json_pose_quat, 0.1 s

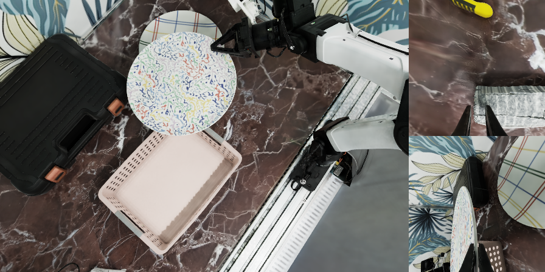R 353 -309 174, 74 55 -39, -12 -46 -88, 4. L 211 359 41, 10 10 -99, 42 -90 -5, 19. Camera 145 8 755, 17 -21 -96, -80 -60 -1
{"right": {"position": [0.353, -0.309, 0.174], "rotation": [0.451, -0.793, 0.257, -0.319], "gripper": 0.004}, "left": {"position": [0.211, 0.359, 0.041], "rotation": [0.038, -0.974, -0.215, -0.060], "gripper": 0.019}}

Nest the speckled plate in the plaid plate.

{"right": {"position": [0.381, -0.372, 0.152], "rotation": [0.357, -0.737, 0.407, -0.404], "gripper": 0.000}, "left": {"position": [0.205, 0.350, 0.054], "rotation": [0.013, -0.980, -0.186, -0.064], "gripper": 0.052}}
